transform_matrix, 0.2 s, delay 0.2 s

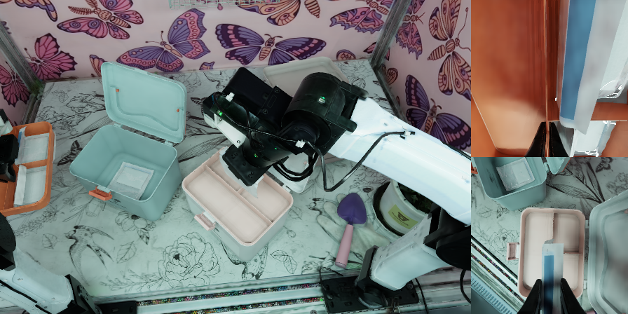R 197 -37 275, 35 29 -89, 66 -75 2, 17. L 260 429 196, -1 0 -100, 14 -99 0, 2. Camera -128 5 782, 55 -6 -83, -10 -99 0
right matrix: 0.660 0.663 0.354 0.197 0.597 -0.749 0.288 -0.037 0.456 0.021 -0.890 0.275; gripper: 0.017
left matrix: 0.990 0.140 -0.013 0.260 0.140 -0.990 0.001 0.429 -0.013 -0.003 -1.000 0.196; gripper: 0.002

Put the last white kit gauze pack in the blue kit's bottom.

right matrix: 0.549 0.736 0.397 0.228 0.693 -0.666 0.276 0.017 0.467 0.124 -0.875 0.275; gripper: 0.000
left matrix: 0.990 0.142 -0.012 0.261 0.142 -0.990 0.002 0.429 -0.012 -0.004 -1.000 0.196; gripper: 0.000
